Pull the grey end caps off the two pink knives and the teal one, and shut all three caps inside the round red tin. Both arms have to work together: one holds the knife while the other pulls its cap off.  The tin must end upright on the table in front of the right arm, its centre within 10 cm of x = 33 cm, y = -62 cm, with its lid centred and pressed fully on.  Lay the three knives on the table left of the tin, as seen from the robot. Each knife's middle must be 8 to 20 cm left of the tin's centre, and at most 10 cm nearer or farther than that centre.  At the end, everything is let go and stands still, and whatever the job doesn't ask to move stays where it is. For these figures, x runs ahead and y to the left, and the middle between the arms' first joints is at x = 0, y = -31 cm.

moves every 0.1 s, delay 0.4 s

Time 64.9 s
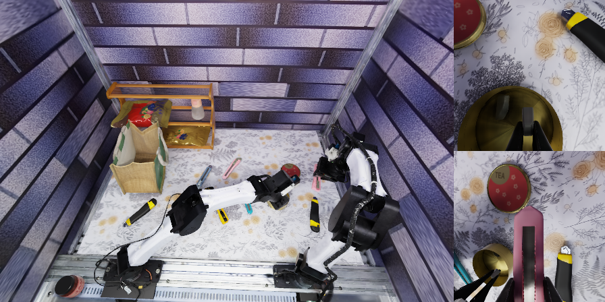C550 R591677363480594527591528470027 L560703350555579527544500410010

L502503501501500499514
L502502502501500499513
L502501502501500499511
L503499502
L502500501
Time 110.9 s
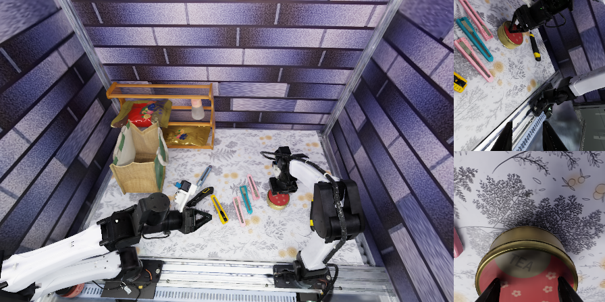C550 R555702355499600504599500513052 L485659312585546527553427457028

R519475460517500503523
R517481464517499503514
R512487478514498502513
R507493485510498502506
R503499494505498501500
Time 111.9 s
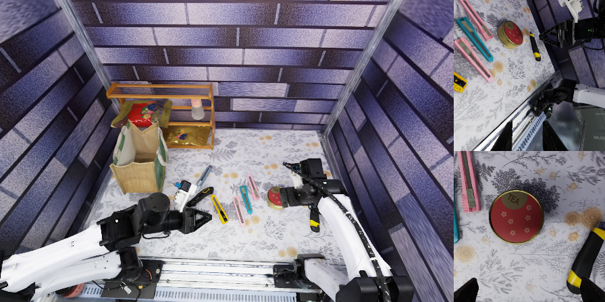C550 R562678339496593536599500512092 L485659312585546527553427457028

R500503501
hold
hold
hold
hold
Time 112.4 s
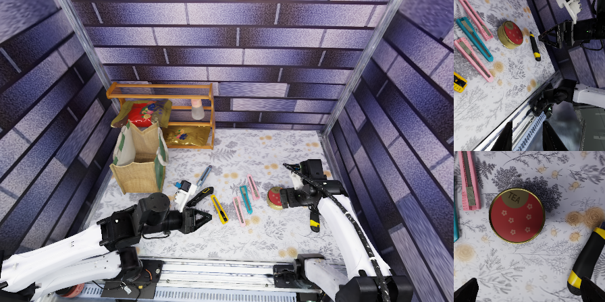C550 R562680338495593535599501513092 L485659312585546527553427457028

hold
hold
hold
hold
hold
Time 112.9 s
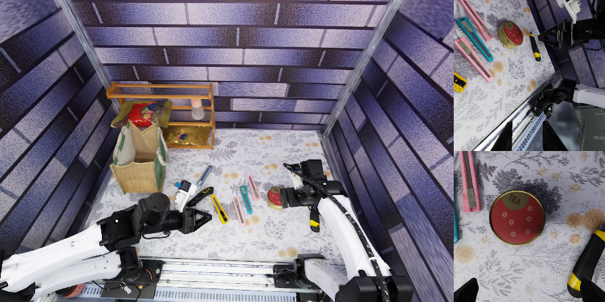C550 R562680339494593536599501513092 L485659312585546527553427457028

hold
hold
hold
hold
hold
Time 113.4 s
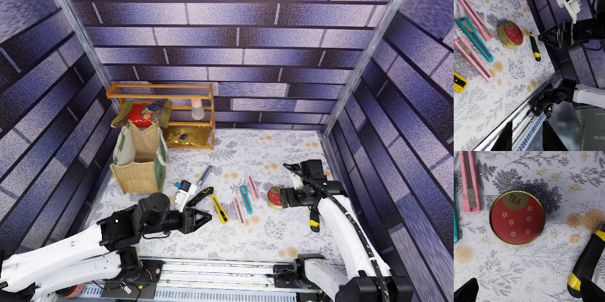C550 R562680339494593536599501513092 L485659312585546527553427457028

hold
hold
hold
hold
hold
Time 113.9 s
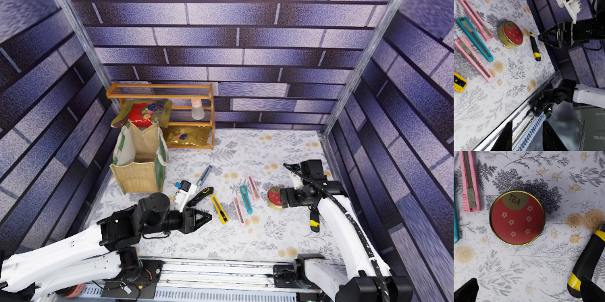C550 R562680339494593536599501513092 L485659312585546527553427457028

done
